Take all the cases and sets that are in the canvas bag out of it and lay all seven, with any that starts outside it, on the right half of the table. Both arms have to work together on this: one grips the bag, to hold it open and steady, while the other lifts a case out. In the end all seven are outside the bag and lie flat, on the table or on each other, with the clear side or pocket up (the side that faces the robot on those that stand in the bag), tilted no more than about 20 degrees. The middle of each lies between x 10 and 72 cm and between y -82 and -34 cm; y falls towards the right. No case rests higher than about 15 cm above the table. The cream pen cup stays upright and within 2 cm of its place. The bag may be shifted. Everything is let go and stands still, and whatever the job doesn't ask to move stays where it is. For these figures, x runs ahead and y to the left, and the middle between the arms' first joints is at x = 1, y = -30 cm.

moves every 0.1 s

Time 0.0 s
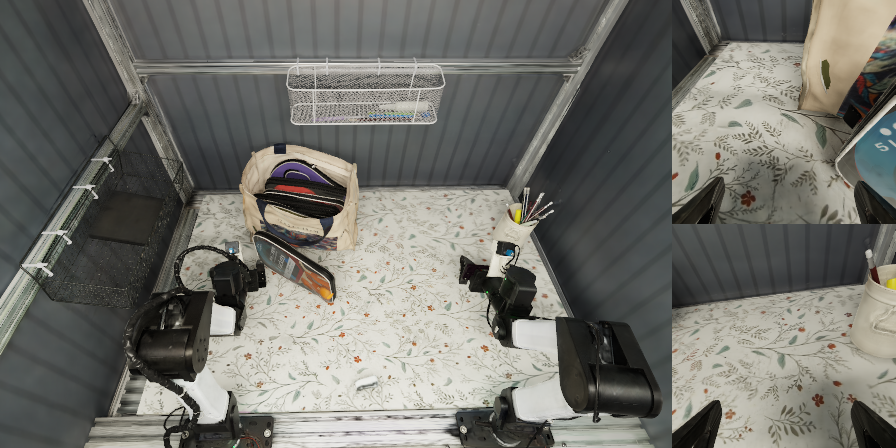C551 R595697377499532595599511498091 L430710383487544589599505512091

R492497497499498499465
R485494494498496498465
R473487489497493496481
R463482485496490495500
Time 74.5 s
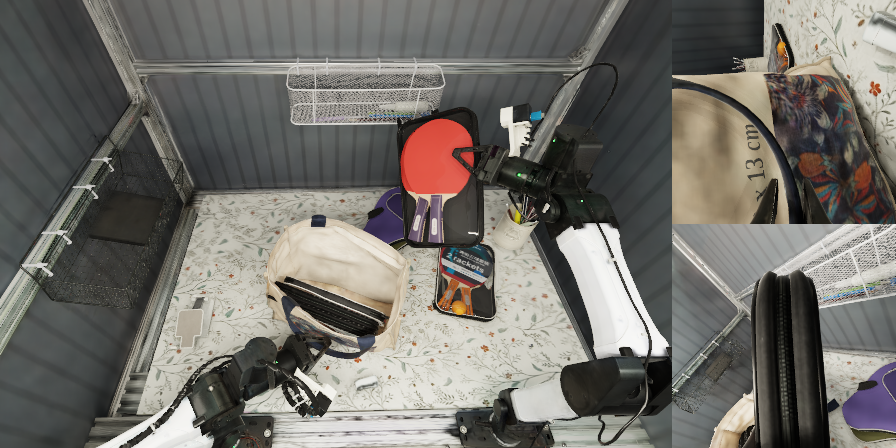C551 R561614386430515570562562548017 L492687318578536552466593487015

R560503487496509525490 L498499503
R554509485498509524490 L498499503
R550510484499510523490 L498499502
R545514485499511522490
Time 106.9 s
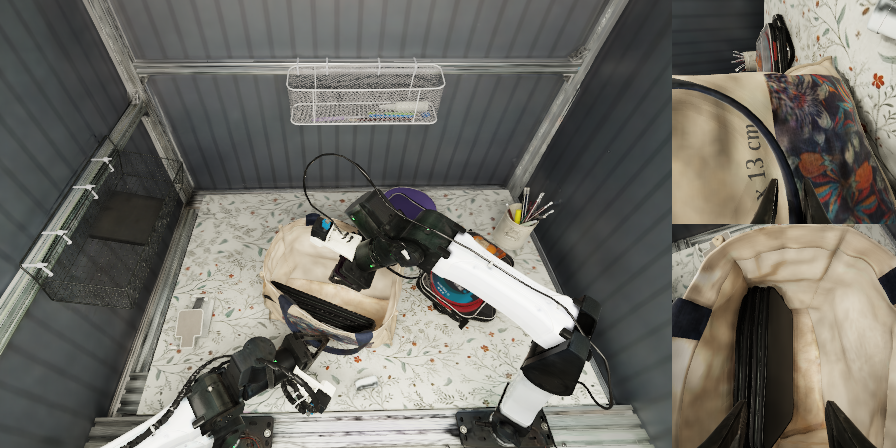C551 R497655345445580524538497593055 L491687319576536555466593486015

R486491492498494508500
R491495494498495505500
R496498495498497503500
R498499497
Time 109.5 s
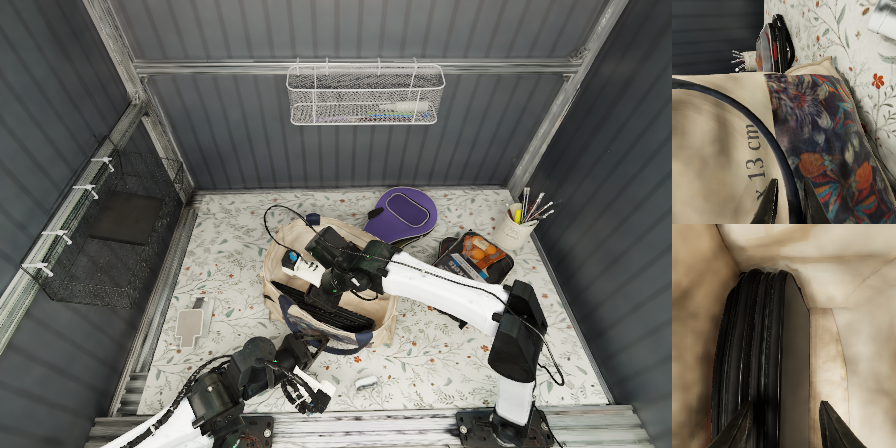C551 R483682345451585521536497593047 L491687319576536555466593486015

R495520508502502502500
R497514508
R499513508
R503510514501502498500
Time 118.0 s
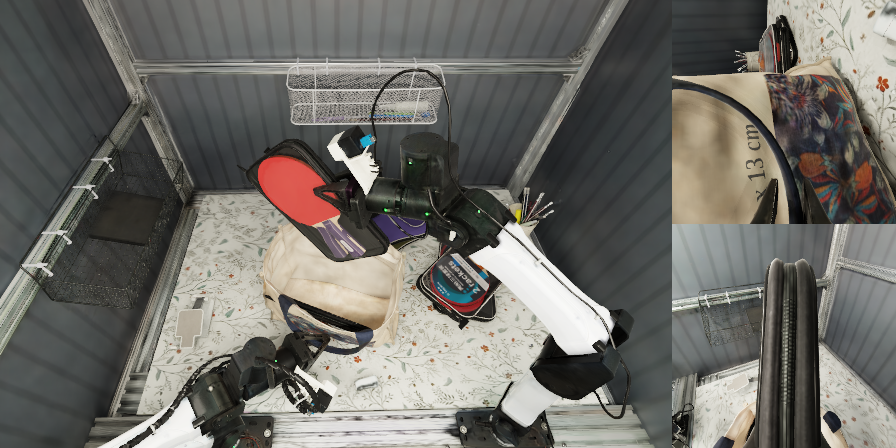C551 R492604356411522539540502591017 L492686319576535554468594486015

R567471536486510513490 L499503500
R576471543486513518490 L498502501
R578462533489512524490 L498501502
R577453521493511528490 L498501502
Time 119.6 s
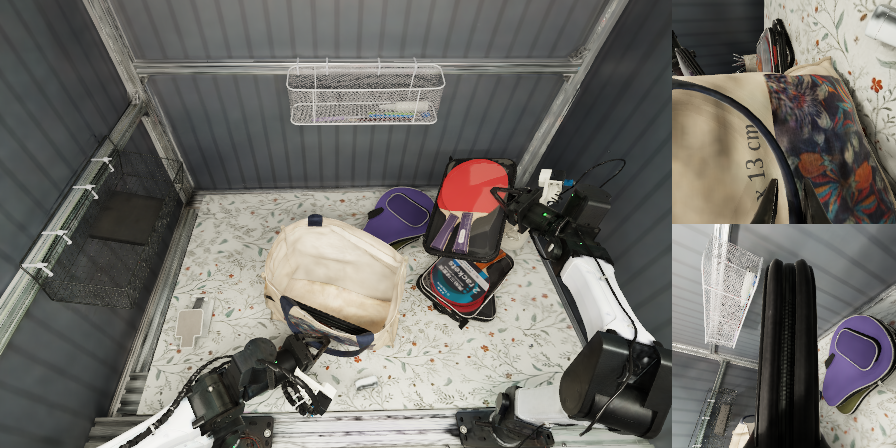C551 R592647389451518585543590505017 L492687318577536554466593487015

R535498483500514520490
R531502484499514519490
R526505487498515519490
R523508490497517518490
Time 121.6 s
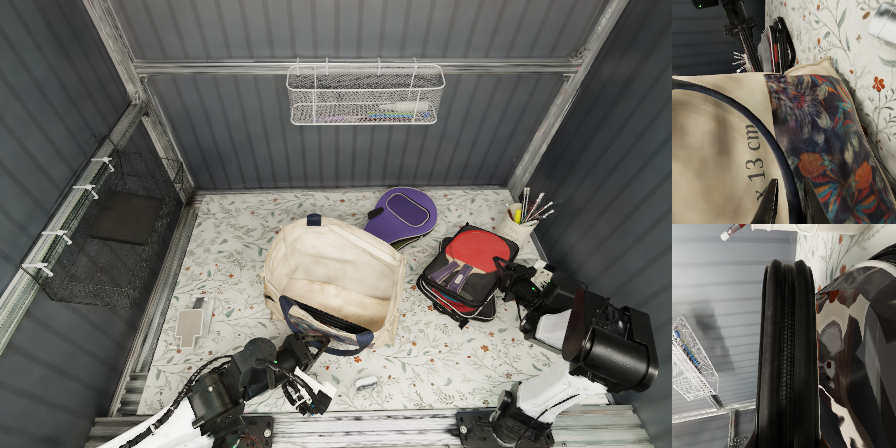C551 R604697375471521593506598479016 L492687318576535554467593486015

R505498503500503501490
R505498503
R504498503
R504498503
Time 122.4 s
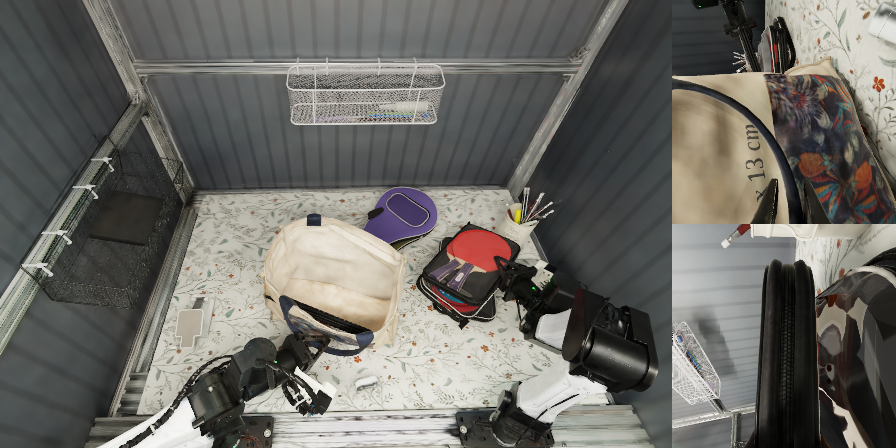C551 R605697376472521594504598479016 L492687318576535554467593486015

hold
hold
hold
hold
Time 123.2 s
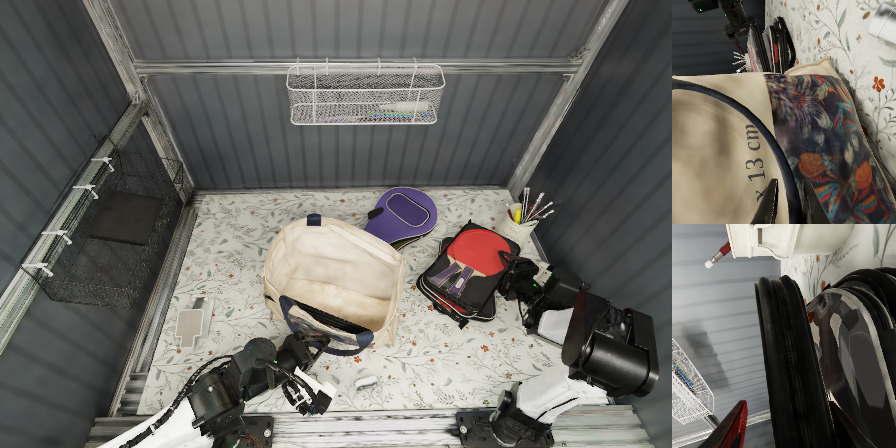C551 R608699377477530593502595469055 L492687318576535554467593486015

R495496492482495492500
R494502484478494492500
R495507471478494494500
R496509462480494495500
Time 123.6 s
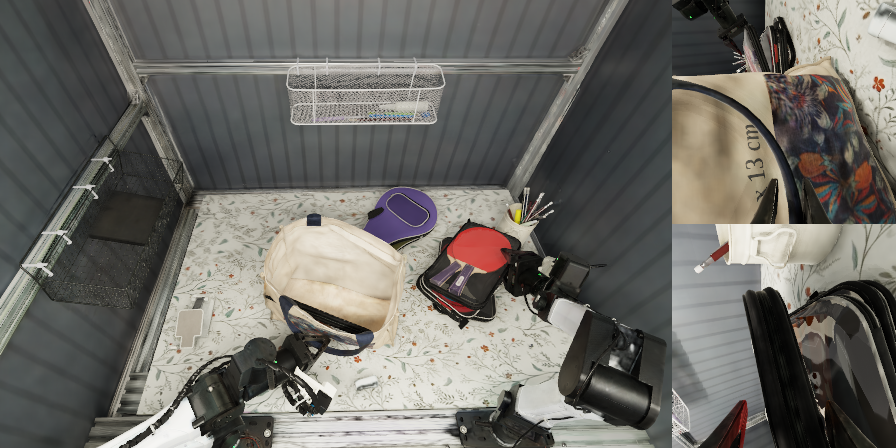C551 R609697374480549585509587452055 L492687318576535554467593486015

R496498459487493497500
R497484461494491497500
R493470475503482493500
R487465484507474490500
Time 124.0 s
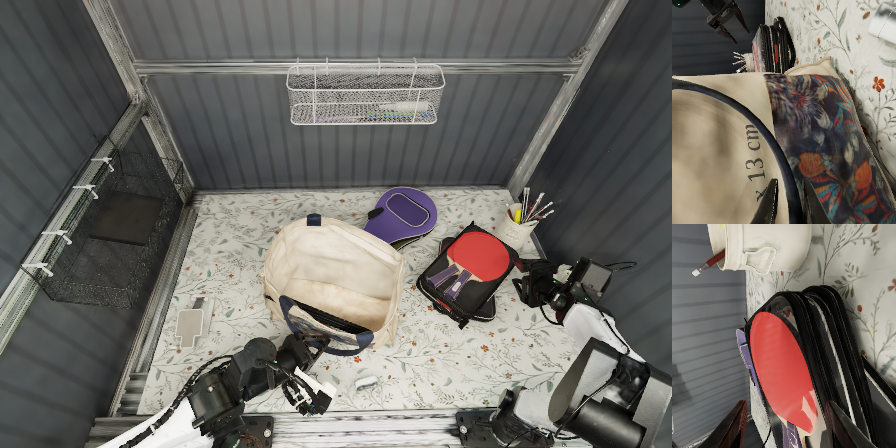C551 R614692365482556581517583447055 L492687318576535554467593486015

R479468488509467488500
R473470488510464487500
R461470483511462486500
R452470479511462486500
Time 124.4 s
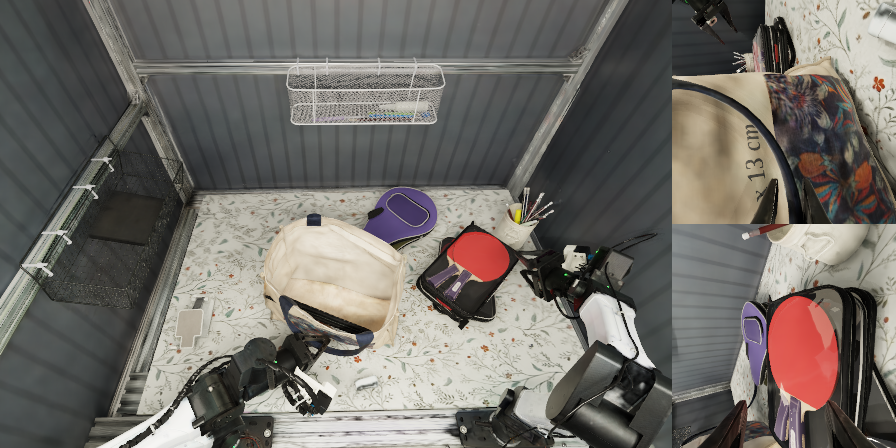C551 R611682364470554579544581461055 L492687318576535554467593486015

R439470472512462487500
R429466467513462487500
R422465464514462487500
R421466462514463487500
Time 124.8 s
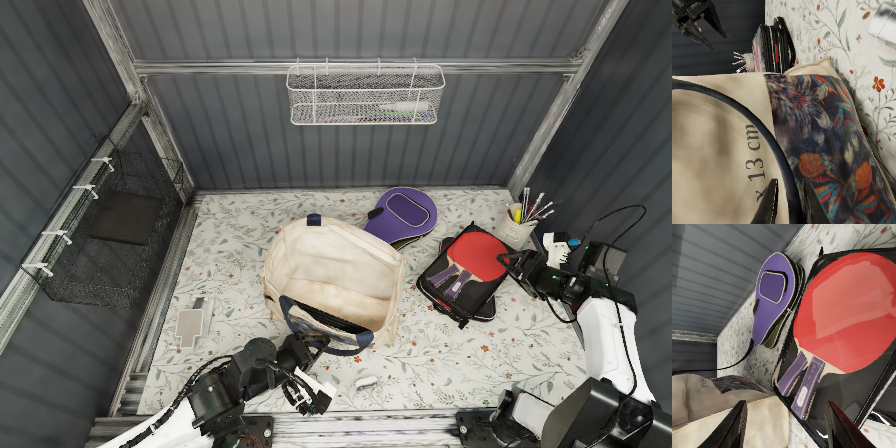C551 R594672357455553572567573487055 L492687318576535554467593486015

R422468461513464487500
R424470460511466487500
R428471461511468486500
R432473461510470486500
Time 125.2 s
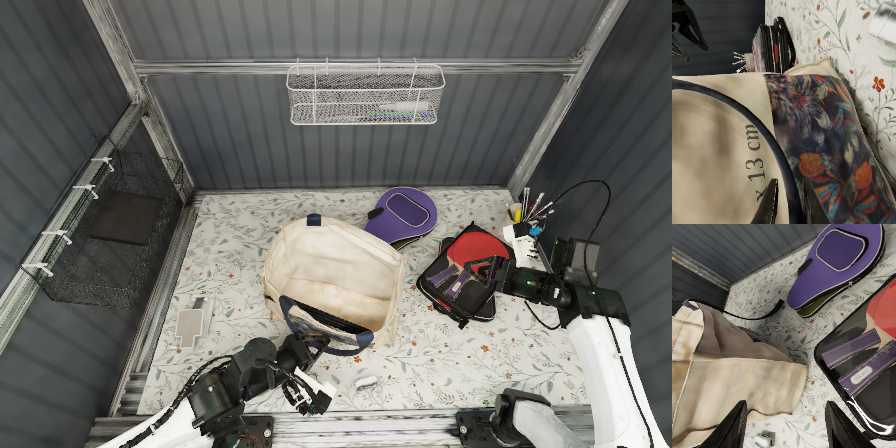C551 R570661348440553560576561523055 L492687318576535554467593486015

R436475462510471485500
R439477464509473484500
R440480469509474484500
R441484474510475484500
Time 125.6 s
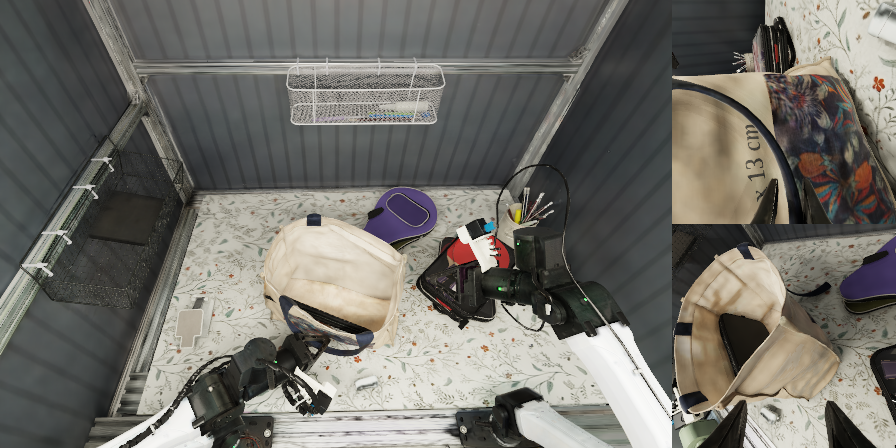C551 R547651338431557546572544554055 L492687318576535554467593486015

R441491483509477483500
R440496489510478483500
R438501497510478483500
R437504502511478483500
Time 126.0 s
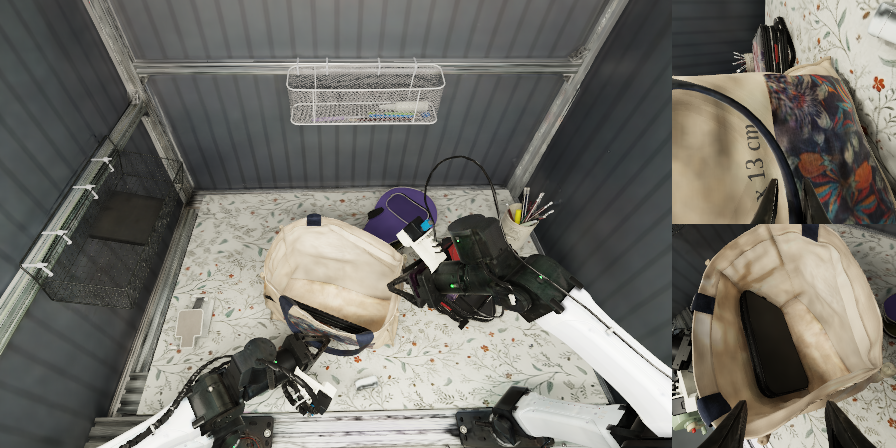C551 R525650336433566533562526574055 L492687318576535554467593486015

R436502506512476485500
R433504508512475486500
R442507506510477487500
R451508502508479488500
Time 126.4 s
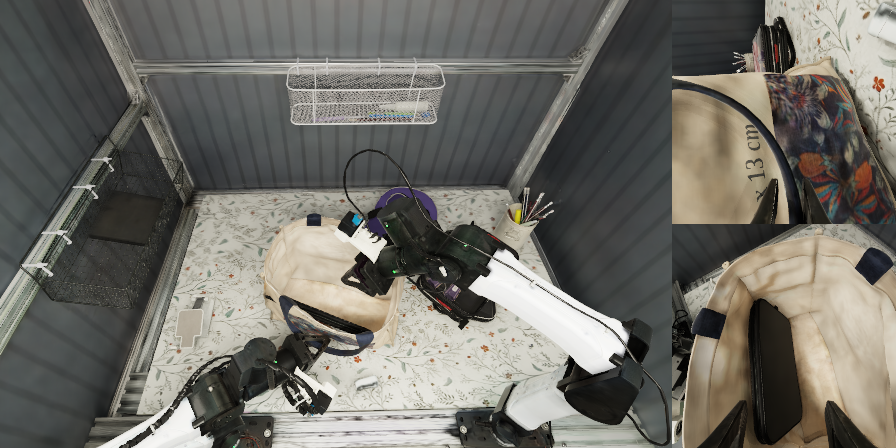C551 R502651342436572527548509587055 L492687318576535554467593487015

R467506497506482491500
R476504495504484493500
R486504492502488495500
R490505490500490496500
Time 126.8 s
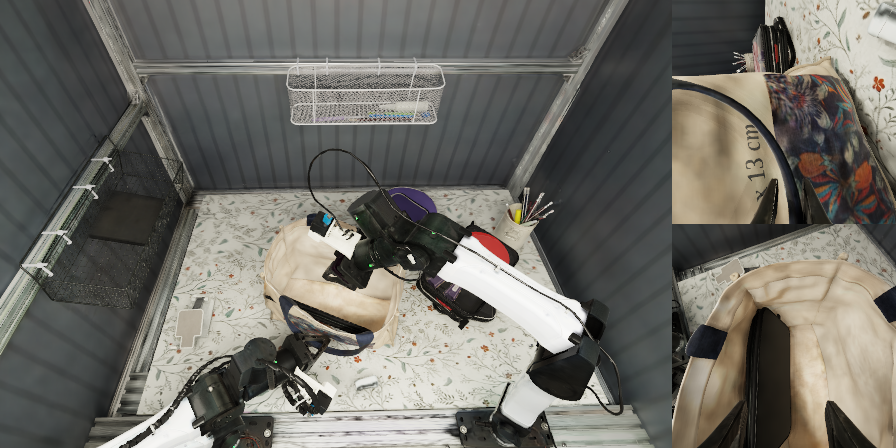C551 R494651344438574526539501592055 L492687318576535554467593487015

R494506488499492497500
R496505488498493498500
R497504489498493498500
R497503489498494499500
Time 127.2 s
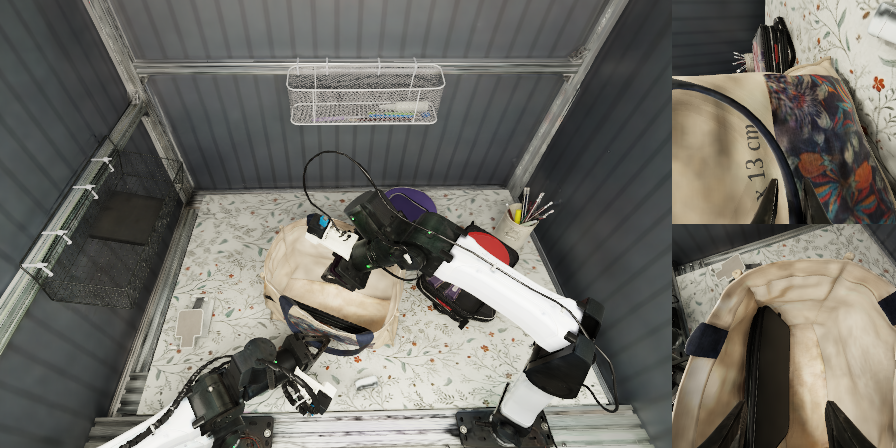C551 R494651344439575525537499593055 L492687318576535554467593487015

R497504490498494499500
R498505489497494499500
R498504490497495499500
R498503491497496500500
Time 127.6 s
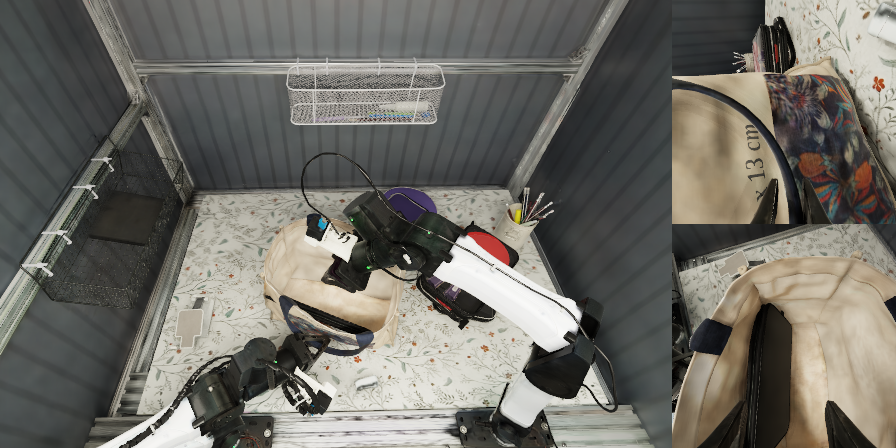C551 R493652343439576523535499594055 L492687318576535554467593487015

R498502494498497500500
R498501497
hold
hold
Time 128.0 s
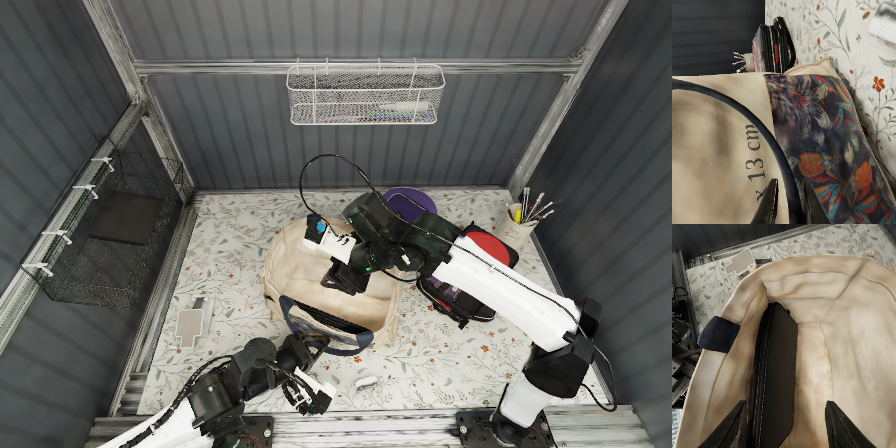C551 R493652341439576520532501595055 L492687318576535554467593487015

hold
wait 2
R492512500500501498491
R483524499500502496491
R482526500501503495495
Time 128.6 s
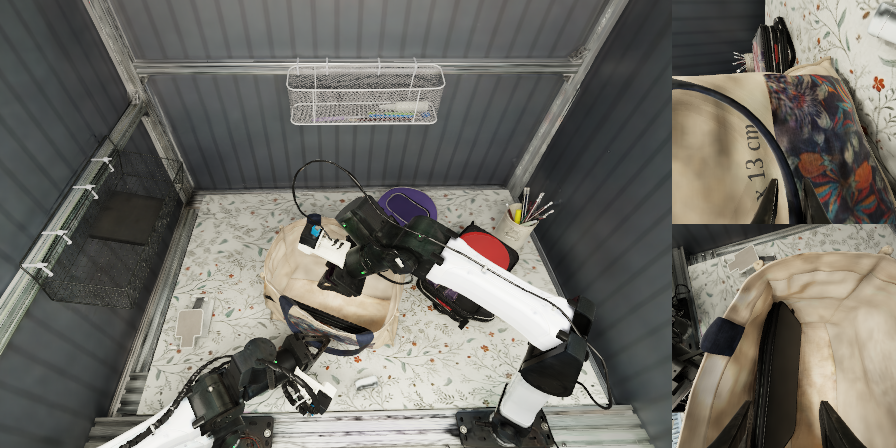C551 R490655340440578519531501595047 L492687318576535554467593487015

R480532503502505494500
R480534506502507494500
R483528507503507496500
R483532508503507496500
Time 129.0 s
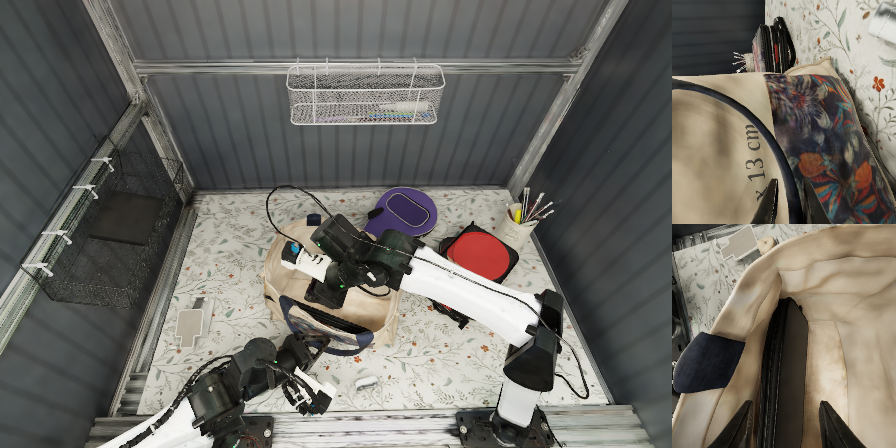C551 R483665338445582519532499595047 L492687318576535554467593487015

R484535508503507496500
R488525509503506497500
R493528509503505498500
R498530510503505500500
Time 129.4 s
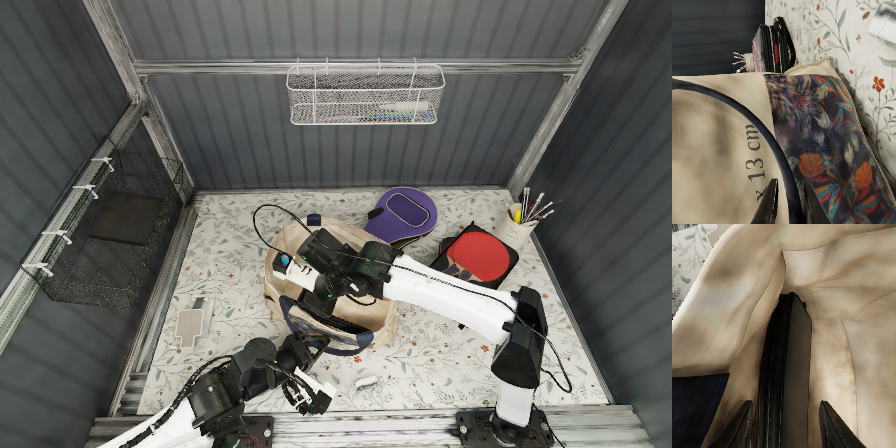C551 R480674339449584520533498594047 L492687318576535554467593487015

R501531510503505501500
R500526509502504502500
R498516506502502503500
R498514504502502502500
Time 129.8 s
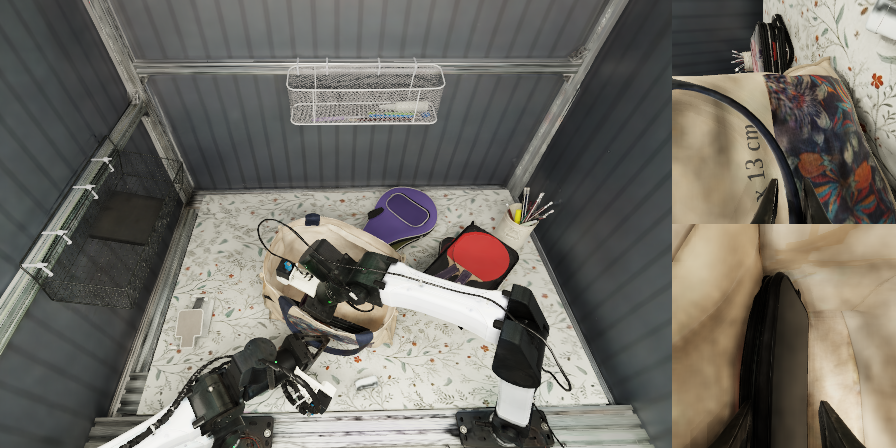C551 R480683341450583523536496593046 L491687319575536555466593487015

R500514503 L501498499
R502513503 L502498499
R504512508 L502498498
R507510513 L502498498
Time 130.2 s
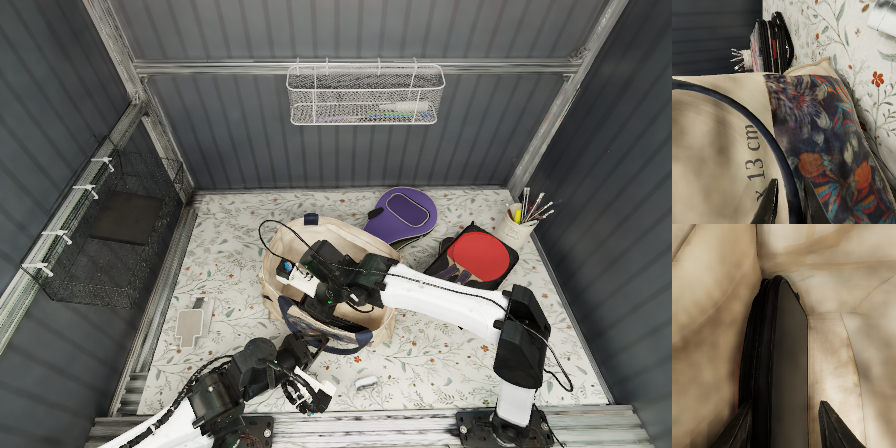C551 R479683341448582523536496593046 L491687319575536556466593486015

R508509518 L502498498
R509509520 L502498498
R510508524501502498500 L502498498
R511508527502503497500 L502498498
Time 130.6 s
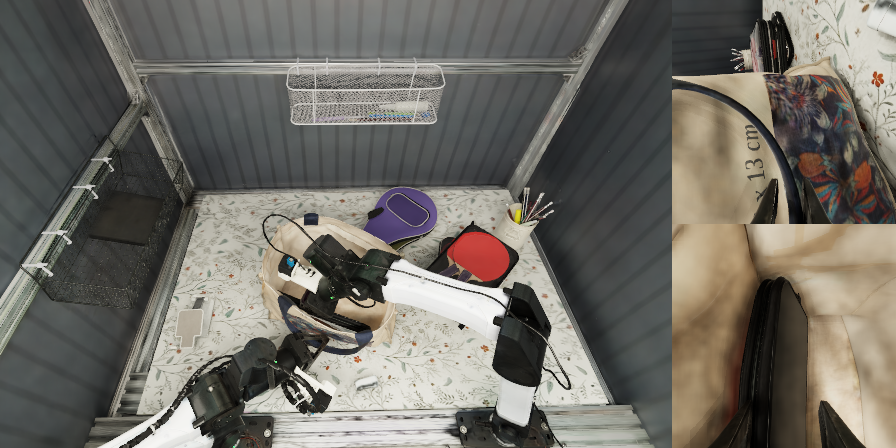C551 R480682343446582521534499594046 L491687319575536556466593486015

R512509529502503497500 L502499498
R512510529502503496500 L501498499
R511512528501503496500 L501498499
R511513526501503495500 L501499499
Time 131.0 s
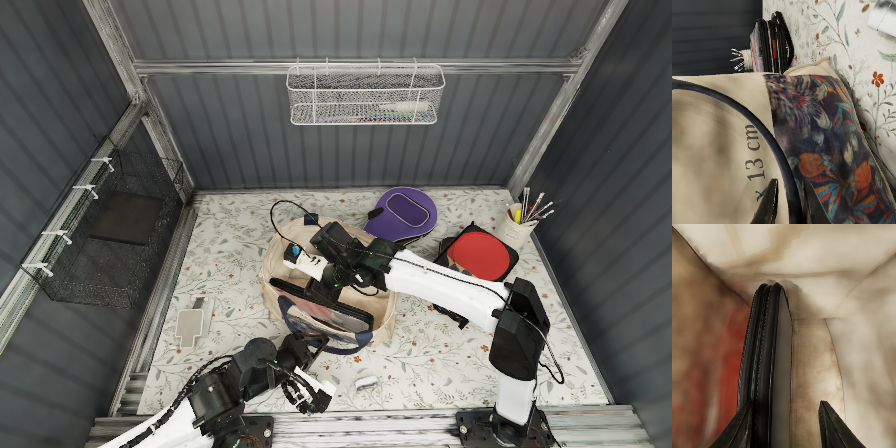C551 R482681350446581523536498593046 L491687319575536556466593486015

R509510519501502495500 L502498499
R508507511500501495500 L501499499
R506496506500501496500
R506486503499501496500 L501499499
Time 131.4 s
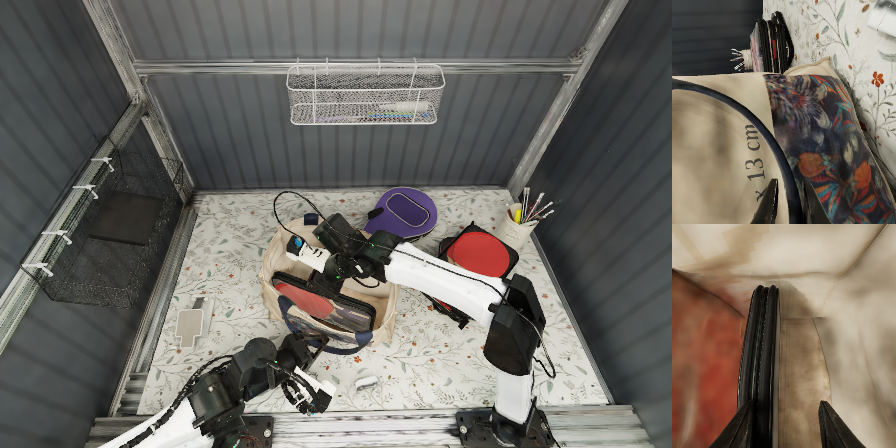C551 R483680354447581524537496593046 L491687319575536556466593486015

R505477503500501497500 L501499499
R505472503 L501499499
R507483502500501497500
R508496501499501496500
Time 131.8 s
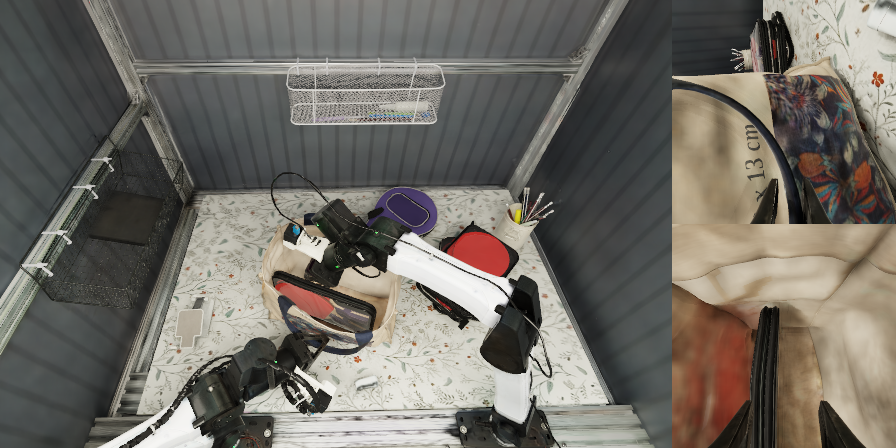C551 R483670355446581525536496593046 L491687319575536556466593486015

R508507500498501495500 L501499499
R506508502499502496500
R504504503500502498500
R504501504
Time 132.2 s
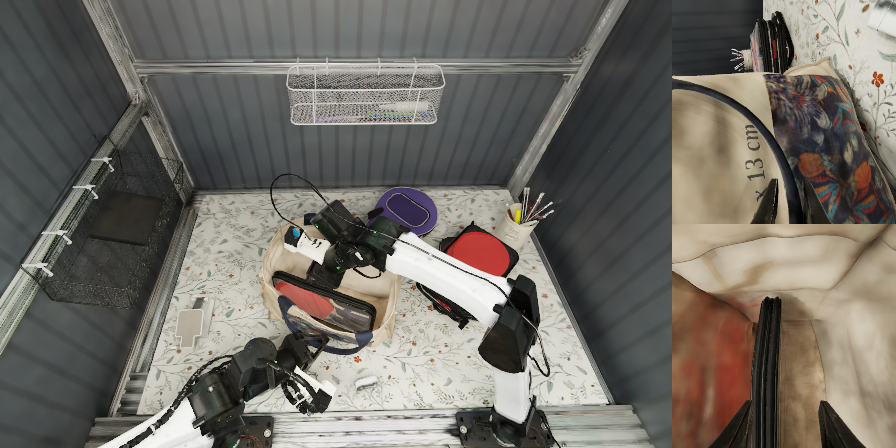C551 R484672354448583523536497593046 L491687319575536556466593486015

R503500504
R503500504
R502500502
R502500501
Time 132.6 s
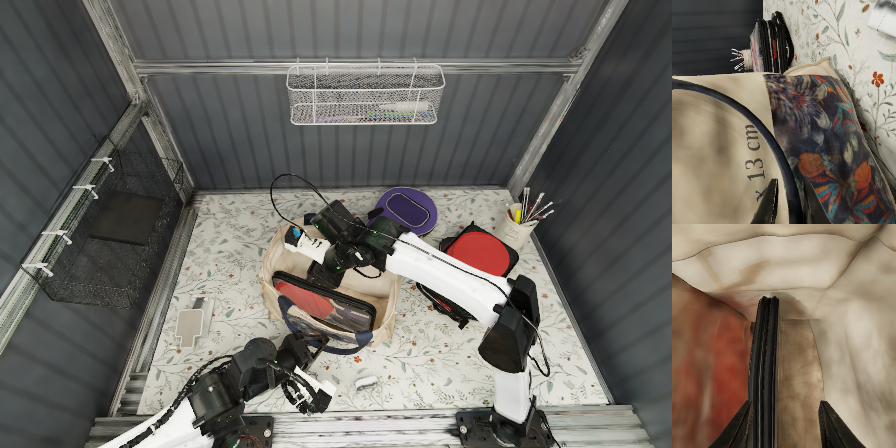C551 R484672354449583524537496593046 L491687319575536556466593486015

hold
hold
hold
R492502493498504498500
R483504487496509497500
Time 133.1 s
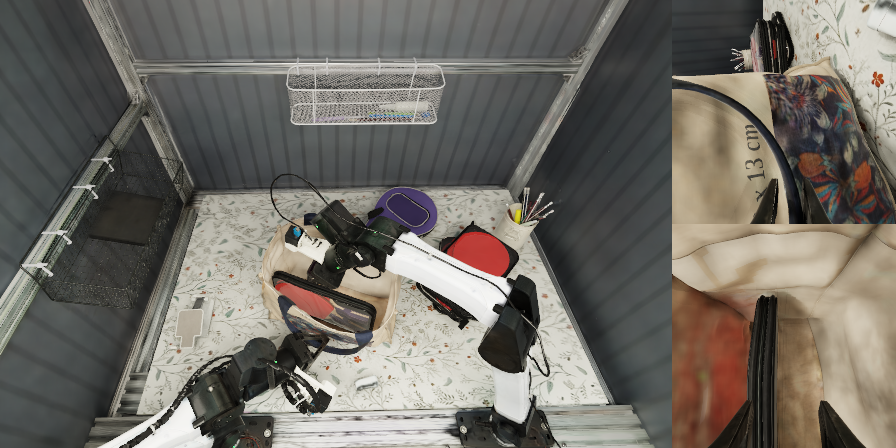C551 R484672355450583524538496593046 L491687319575536556466593486015

R481512487495509496500
R482520487495508496500
R493530493496505496500
R498530500497503497500
